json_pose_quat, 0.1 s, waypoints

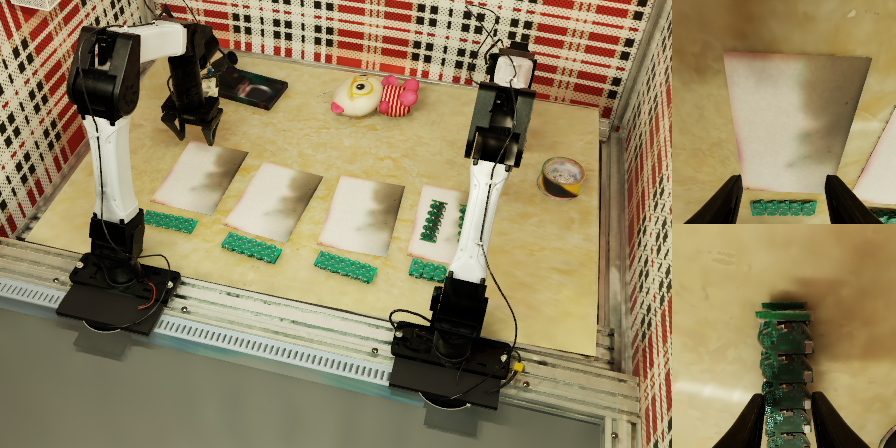R 530 -313 42, 22 5 -97, 20 -98 -1, 33. L 333 290 90, -1 1 -100, 0 -100 -1, 58. Camera -705 -290 1068, 66 18 -73, 26 -97 0
{"right": {"position": [0.530, -0.313, 0.042], "rotation": [0.016, -0.989, -0.100, -0.113], "gripper": 0.033}, "left": {"position": [0.333, 0.290, 0.090], "rotation": [0.005, -1.000, 0.002, 0.005], "gripper": 0.058}}

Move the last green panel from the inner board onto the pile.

{"right": {"position": [0.530, -0.314, 0.035], "rotation": [0.013, -0.988, -0.100, -0.113], "gripper": 0.059}, "left": {"rotation": [0.005, -1.000, -0.002, 0.005]}}
